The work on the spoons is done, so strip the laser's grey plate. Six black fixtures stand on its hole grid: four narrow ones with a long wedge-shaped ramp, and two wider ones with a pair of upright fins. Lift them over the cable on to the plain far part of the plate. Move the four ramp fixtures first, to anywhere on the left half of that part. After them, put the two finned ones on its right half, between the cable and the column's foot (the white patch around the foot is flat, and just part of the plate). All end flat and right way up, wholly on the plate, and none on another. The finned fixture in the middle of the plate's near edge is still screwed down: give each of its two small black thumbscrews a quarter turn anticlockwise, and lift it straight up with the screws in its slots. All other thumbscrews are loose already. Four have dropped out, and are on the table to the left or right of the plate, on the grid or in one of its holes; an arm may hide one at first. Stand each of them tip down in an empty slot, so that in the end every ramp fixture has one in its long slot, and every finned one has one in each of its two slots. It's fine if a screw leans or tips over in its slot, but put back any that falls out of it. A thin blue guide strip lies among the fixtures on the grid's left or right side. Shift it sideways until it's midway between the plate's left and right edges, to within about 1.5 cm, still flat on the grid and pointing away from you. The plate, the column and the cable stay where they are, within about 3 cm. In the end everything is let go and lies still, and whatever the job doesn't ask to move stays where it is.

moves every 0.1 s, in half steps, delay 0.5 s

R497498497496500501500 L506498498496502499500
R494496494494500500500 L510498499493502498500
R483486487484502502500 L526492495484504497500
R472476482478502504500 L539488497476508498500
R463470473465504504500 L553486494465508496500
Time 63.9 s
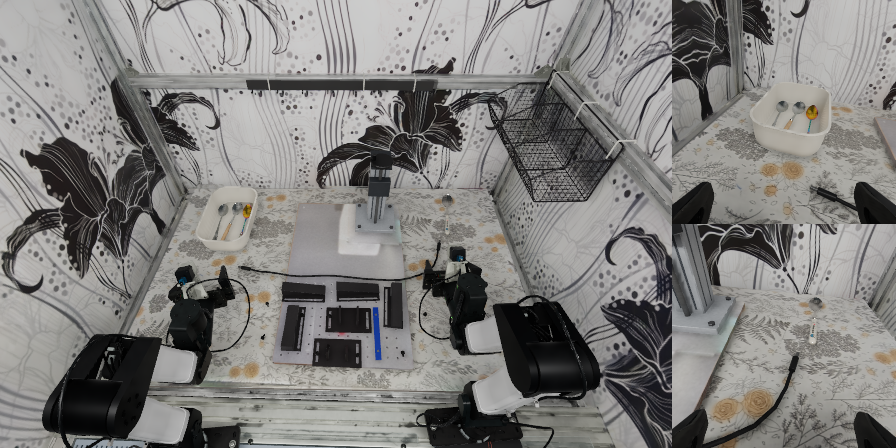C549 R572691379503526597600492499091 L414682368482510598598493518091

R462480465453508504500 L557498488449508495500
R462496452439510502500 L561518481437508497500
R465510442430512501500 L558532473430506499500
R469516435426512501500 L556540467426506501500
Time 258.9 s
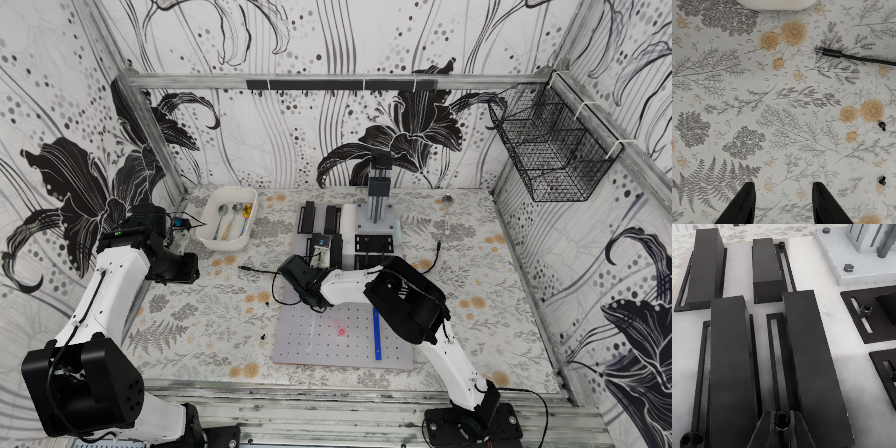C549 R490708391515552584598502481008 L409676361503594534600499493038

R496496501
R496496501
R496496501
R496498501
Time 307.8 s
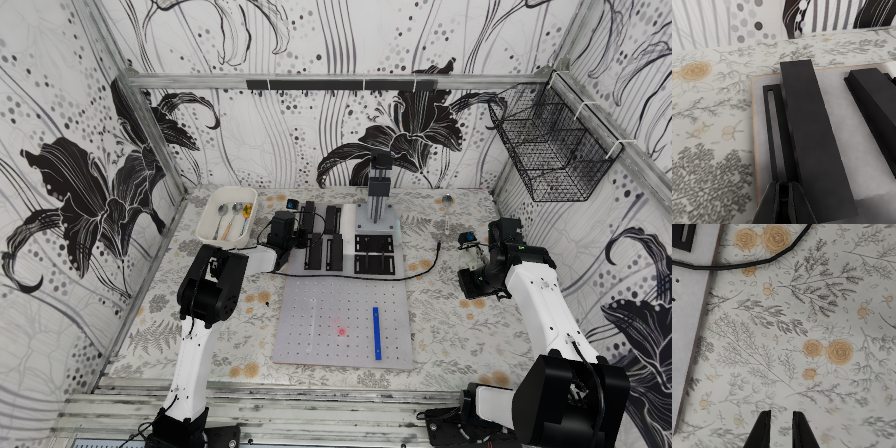C549 R577683354492594532597500522012 L468710429519551584597500478008

hold
hold
hold
L501494502
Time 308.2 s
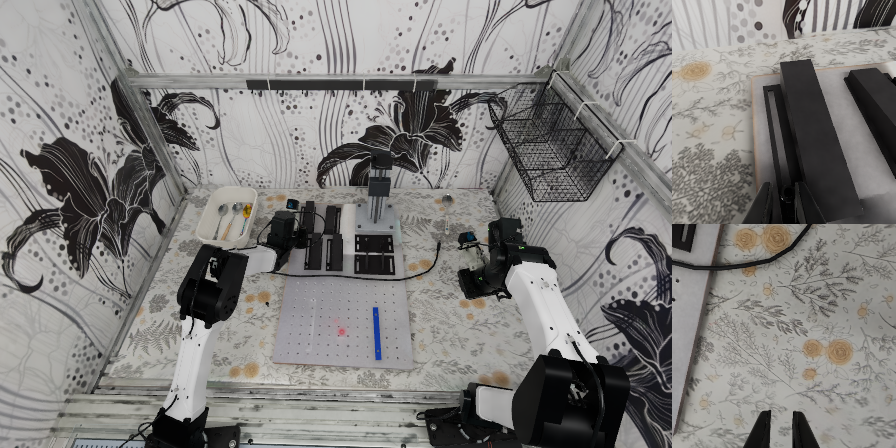C549 R577683354492594532597500522012 L468710428519551584597500478011

R510496499500504500500 L501484504504502499500
R521492495500508500500 L502472506
R545482490500516500500 L502464506508500497500
R567472487500524500500 L503454508509500497500
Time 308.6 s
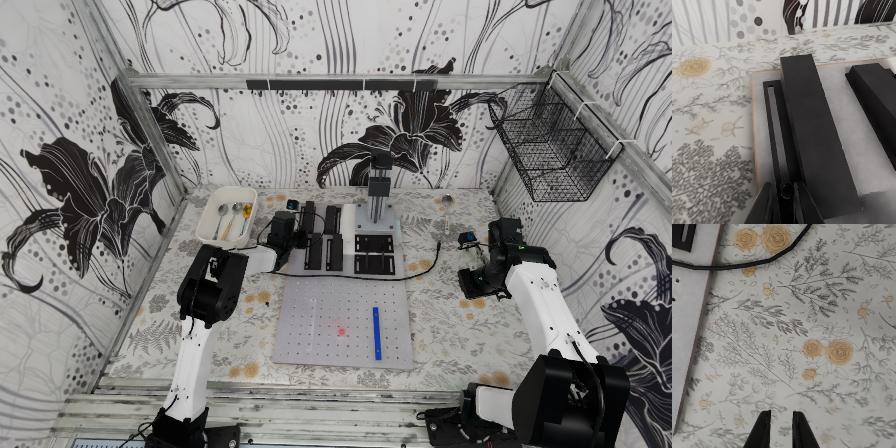C549 R577683354492594532597500522012 L468711428519552583597501478015

R556472491502520499500 L501454508509500497500
R555470489502518499500 L503446508511500496500
R559472486500520500500 L503436509514500497500
R548474487500516500500 L501434510514500497500
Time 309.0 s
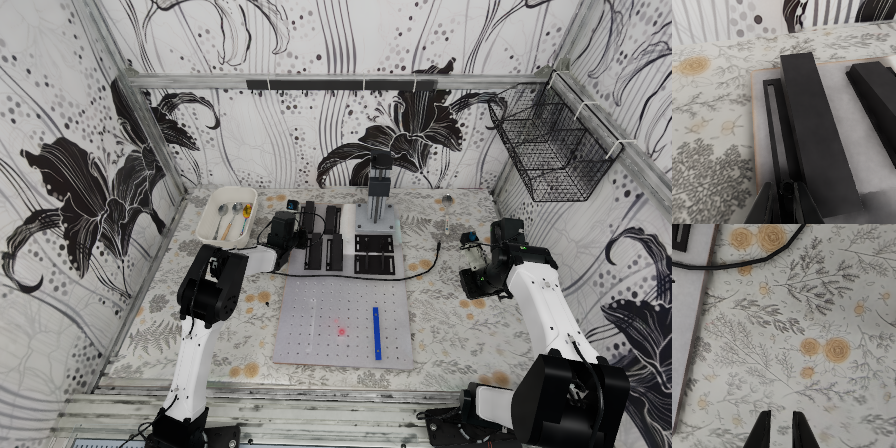C549 R580683353494595532598501518012 L468711428519552583597501478015

R538478493499512503500 L503430509513500495500
R523488494497506503500 L503424509513500495500
R513492495 L503410508511500496500
R505494496 L502396506511500496500
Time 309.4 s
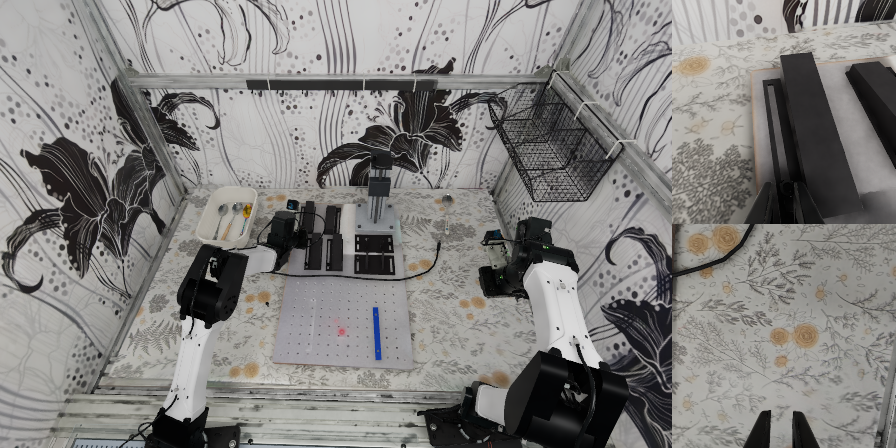C549 R591679352499594534600500504012 L468711428519552583597501478015

R497494499 L499390496506496498500
R496494501 L494392483502494499500
R497494503 L488414460489488500510
R497494503 L479438442479482501510
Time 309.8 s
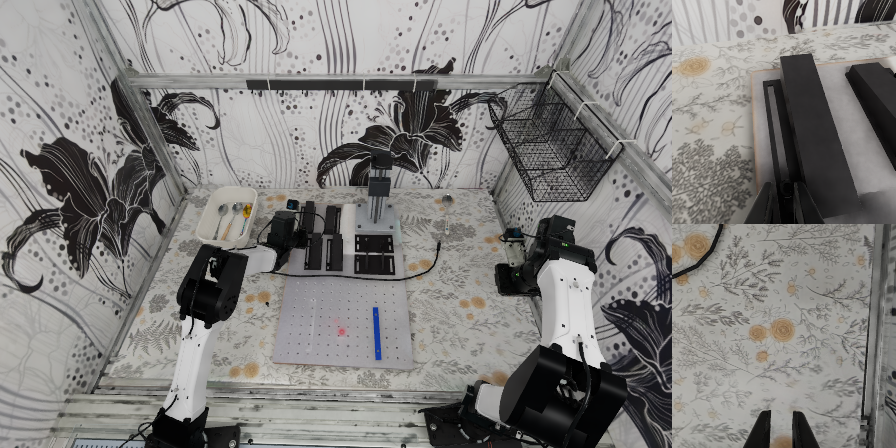C549 R598677351502594534600500496012 L468710428519552583597501478015

R499496503 L471466423467476503505
L462490410460472506500
L456506399453468506500
L452512394451468505500
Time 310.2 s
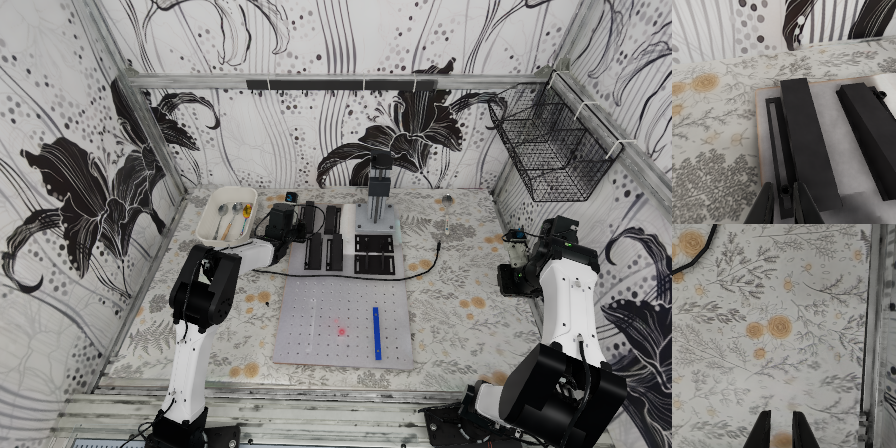C549 R598677350501594533600500496012 L468700426518553583598500478019

L451510390450466503500
L451506390452466502500
L453498391453466500500
L458492392455468499500
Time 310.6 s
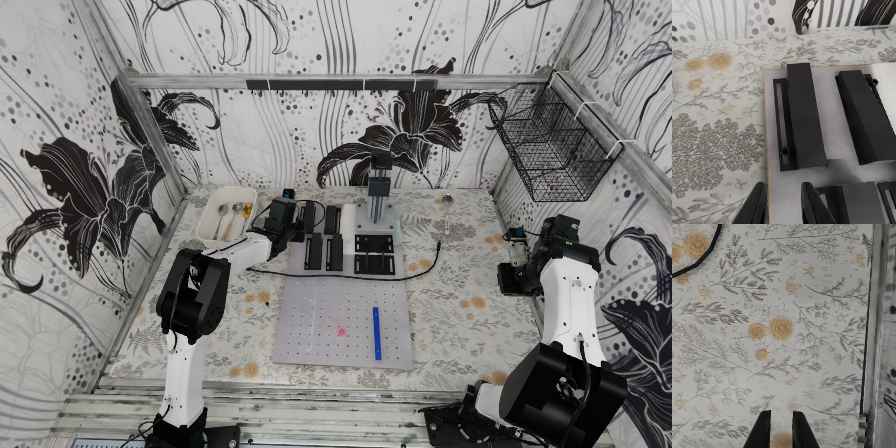C549 R597676351500594533600501497012 L466697416510567573599499488024

L458488394456468496500
L462488392456468494500
L462488392454468491500
L466490391454468489500
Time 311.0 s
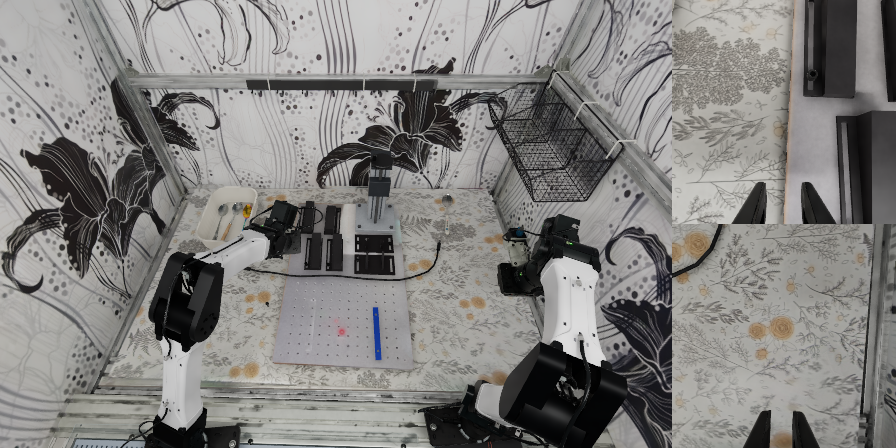C549 R597676351500594533600501497012 L460703401500584554600499502024

L462488392455468486500
L462486399459470487500
L470484415466476489500
L477492421466480489500
